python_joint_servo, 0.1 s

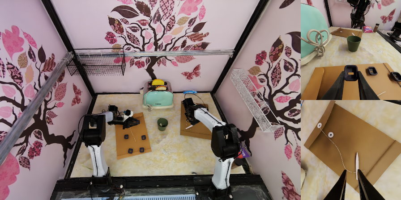R joints 17 118 91 -49 23 75, 446 -238 87, 34 -31 -89, -85 -50 -15, 28. L joints 7 121 71 -33 74 77, 390 188 90, 15 -95 -29, -98 -17 7, 30. Camera -85 39 907, 65 5 -76, 8 -100 0
right.servo_j([0.295, 2.061, 1.590, -0.849, 0.403, 1.313])
right.gripper.move(0.028)
left.servo_j([0.119, 2.104, 1.241, -0.574, 1.292, 1.348])
left.gripper.move(0.030)

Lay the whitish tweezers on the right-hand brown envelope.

left.servo_j([0.159, 2.064, 1.083, -0.165, 1.206, 1.164])
left.gripper.move(0.019)
